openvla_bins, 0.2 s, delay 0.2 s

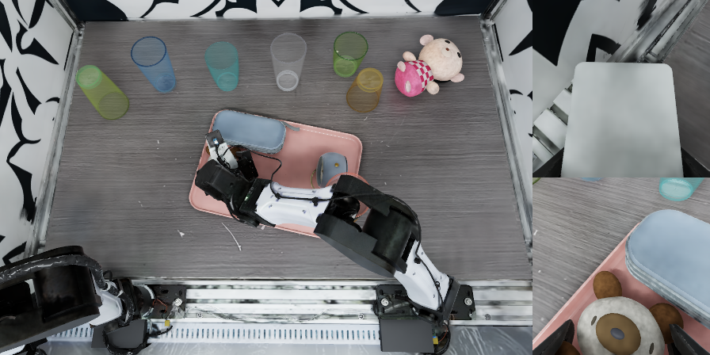R -106 -36 907, -31 -45 84, 91 -40 12, 78. L -500 252 828, -36 -24 90, 80 -58 16, 78. Camera 873, -3 -31 -95

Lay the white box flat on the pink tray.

131 128 114 127 130 127 222 136 115 113 128 132 118 201
